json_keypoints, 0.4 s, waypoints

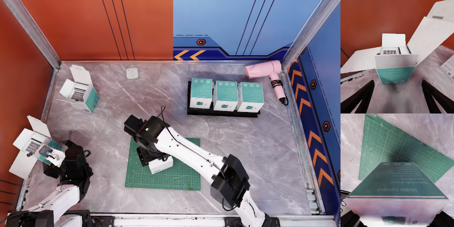R 237 41 112, -2 -2 -100, 38 -92 1, 81. L 253 446 90, 48 82 -31, 87 -49 6, 93. Camera 6 -14 950, 44 1 -90, 1 -100 -1
{"right": {"points": [239.7, 43.5, 232.3, 218.2, 88.2, 111.8, 256.8, -5.3, 112.8]}, "left": {"points": [195.3, 347.5, 127.0, 302.2, 418.5, 93.6, 203.6, 473.7, 87.1]}}

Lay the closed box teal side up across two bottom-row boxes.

{"right": {"points": [238.6, 9.3, 249.4, 255.3, 60.0, 132.0, 286.2, -29.4, 135.9]}, "left": {"points": [195.4, 347.4, 127.1, 302.7, 418.3, 93.9, 203.7, 473.8, 87.2]}}
